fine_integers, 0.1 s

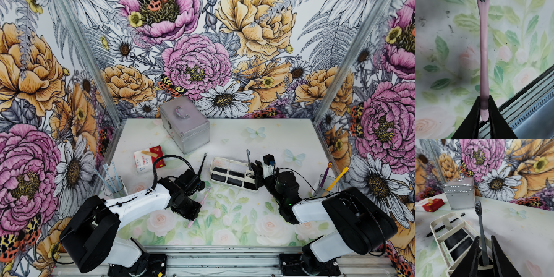R 346 -144 143, 89 42 -17, 42 -91 0, 21. L 169 109 55, 1 -32 -95, -51 -81 27, 14. Camera -140 55 883, 65 0 -76, 0 -100 0
34613,-14412,14296,-21568,-4783,-18207,2102,16883,10863,5457,27254,-7529,1324,1376

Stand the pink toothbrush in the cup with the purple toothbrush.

32309,-15351,15660,-21506,-4768,-18075,4350,17126,5433,8804,24273,-8260,3221,0
